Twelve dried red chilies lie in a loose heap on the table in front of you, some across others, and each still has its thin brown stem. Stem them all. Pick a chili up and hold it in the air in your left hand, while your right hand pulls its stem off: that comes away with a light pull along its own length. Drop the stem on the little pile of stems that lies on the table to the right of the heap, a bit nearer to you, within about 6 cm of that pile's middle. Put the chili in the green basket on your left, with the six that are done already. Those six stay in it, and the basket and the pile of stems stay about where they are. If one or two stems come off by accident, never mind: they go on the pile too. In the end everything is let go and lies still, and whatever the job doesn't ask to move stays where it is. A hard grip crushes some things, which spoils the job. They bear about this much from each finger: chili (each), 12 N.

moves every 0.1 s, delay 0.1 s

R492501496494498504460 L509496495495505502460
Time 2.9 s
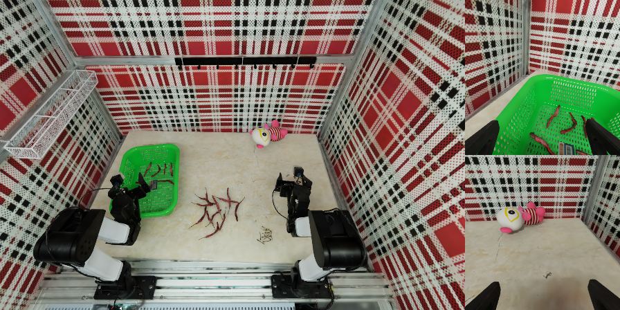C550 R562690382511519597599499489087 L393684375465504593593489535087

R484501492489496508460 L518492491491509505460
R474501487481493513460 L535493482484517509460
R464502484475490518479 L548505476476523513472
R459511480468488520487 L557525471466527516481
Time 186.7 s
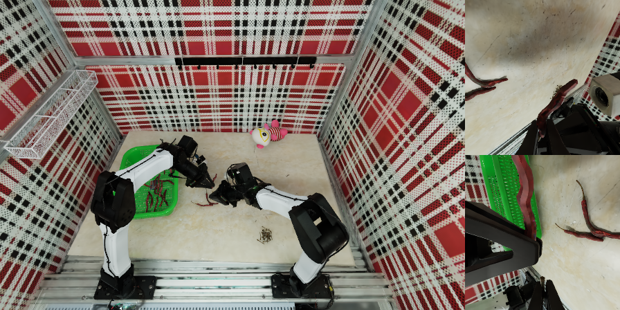C550 R478692356418555515554583490002 L480690368568572485573433512007

R554492479501495492500 L464492512503501509500
R561503470500492489500 L448495516503500514500
R566517461498489486500 L432501518503501520500
R567525456497487484500 L422507517502502524500
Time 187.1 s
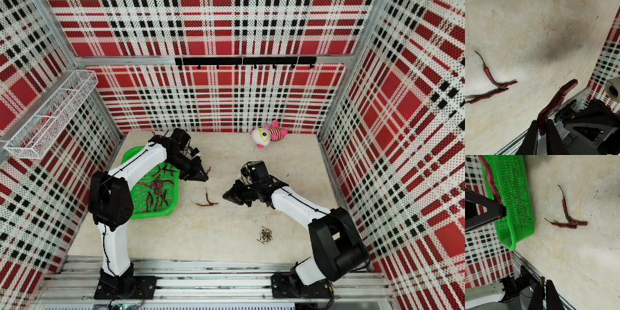C550 R496688352422561515561579492002 L468684376563577493578437507007

R568527452496485484500 L416512516502503526500
R567527450496484484500 L412514514501503528500
R563526450497484485500 L411515514501504528500
R558526450497484486500 L412516514501505528500
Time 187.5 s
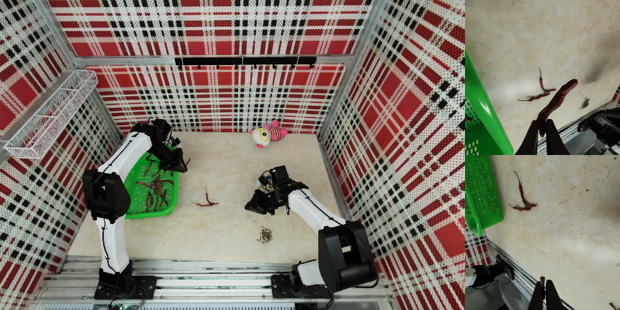C550 R515695344430571509571570495002 L447684385547588500588453504007

R549529454497485487500 L419530512501505528500
R541531459498485488500 L427544510501504527500
R530531465498487490500 L447558505499504521500
R523529471498489492500 L464566504499503515500
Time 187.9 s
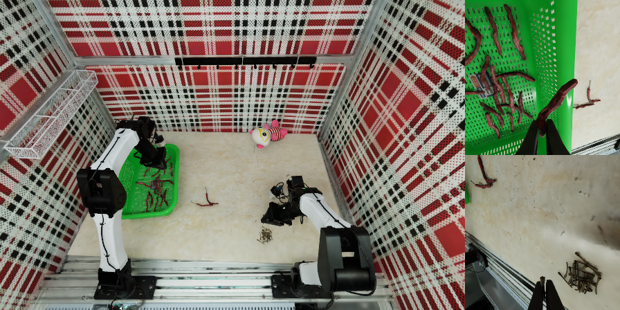C550 R531705334439579501579561503002 L422693390523597503597477500007

R516524478498492494500 L477561504499502509500
R512521483498494496500 L485554505500501506500
R507513488498496497500 L489541506501501504500
R505507491498497498500 L490533504501500503500
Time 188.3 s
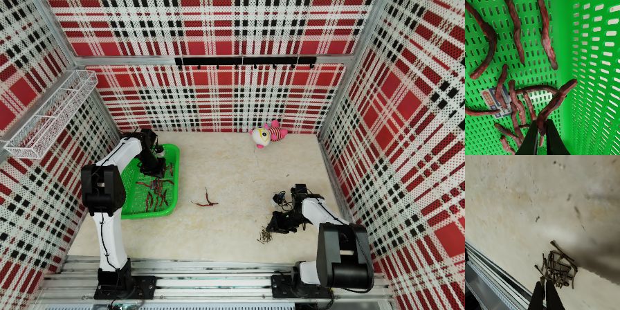C550 R534711330442582498582558506002 L418707390517598501598483498007

R503503492498498499500 L492523502
R502502491498498499500 L492517499
R502502491497499499500 L493513496497499502500
R502502490496499499500 L493512494496499502500
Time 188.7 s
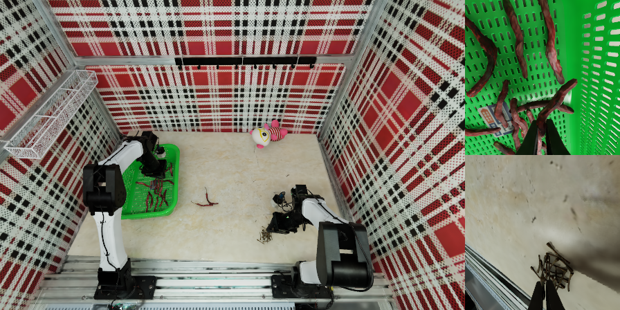C550 R535712330443582499582557508002 L418711393517598505598483497007

R502501491496499499500 L493513492496499502500
R501501492497499500500 L493512492496499502500
R501500494 L494511493496499502500
R500500496 L496507495497499502500
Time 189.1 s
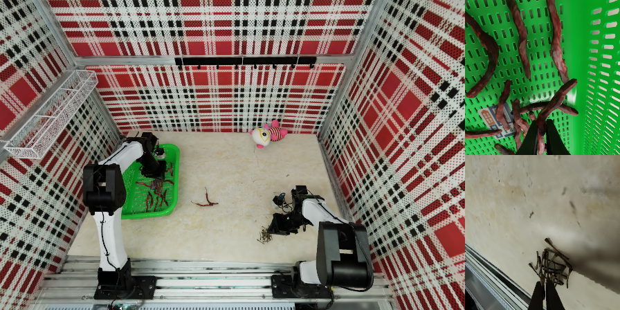C550 R535712328444583497582556508002 L417713392516599504599484497007

L498503497
hold
hold
hold
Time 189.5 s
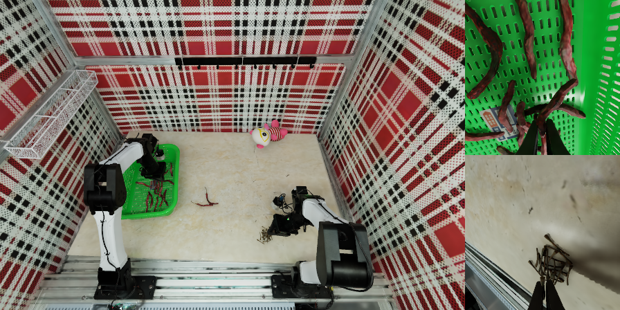C550 R535712327444582495582557508002 L416714392515599502599485498007

hold
R500500501500500500525 L501499499500500499512
R500500501500500500525 L501499499500500499512
R500500501500500500515 L501499499500500499508
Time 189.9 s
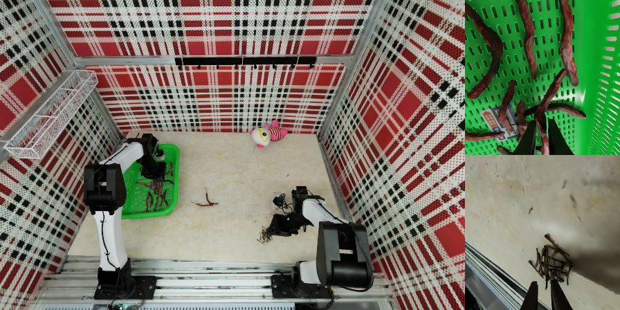C550 R535712327444582495582557508026 L416714391515599502599485498018

hold
L501498500
hold
R499491502500502501500 L501488500500499500500
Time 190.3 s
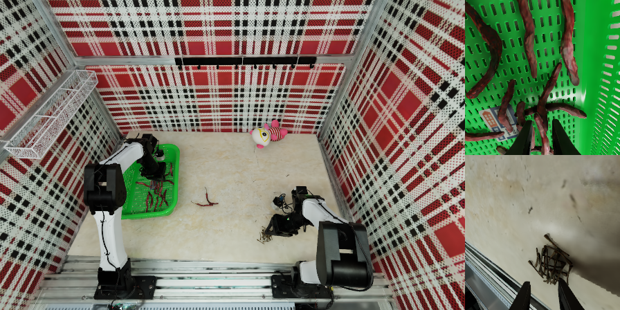C550 R535713327444582495582557507026 L416715391515599502599485498019

R498483503501503502500 L502478500501498500500
R493471509501505503500 L504459500501496501500
R489460517502507505500 L506443502503495501500
R478457529502510507500 L521429498504494502500
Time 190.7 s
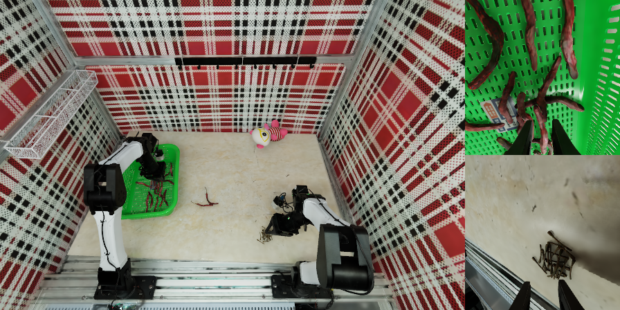C550 R535709328443582496582557506026 L416711391515599500599485501019

R468459535500511509500 L534424489504492503500
R461465540499512510500 L556441477503492503500
R460470546499514510500 L569461470502491503500
R463476547500514510500 L573483467501489504500
